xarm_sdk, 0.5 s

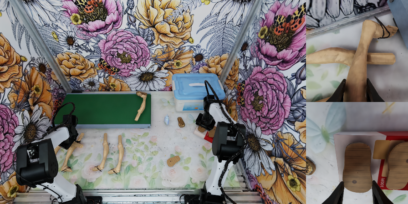R 388 -362 67, 7 -2 -100, -55 -84 -2, 43. L 309 467 49, 13 54 -83, 95 -30 -4, 32. Camera -104 -49 901, 65 -1 -76, -1 -100 0
right.set_servo_cartesian([387.5, -361.8, 67.1, -178.7, -3.7, -33.2])
right.set_gripper_position(386)
left.set_servo_cartesian([308.7, 467.0, 48.9, -177.0, -33.8, 70.9])
left.set_gripper_position(286)

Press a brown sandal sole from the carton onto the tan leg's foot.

right.set_servo_cartesian([371.5, -317.0, 129.7, -168.8, -2.2, -26.5])
right.set_gripper_position(359)
left.set_servo_cartesian([306.4, 426.6, 99.7, -184.1, -29.3, 64.3])
left.set_gripper_position(0)
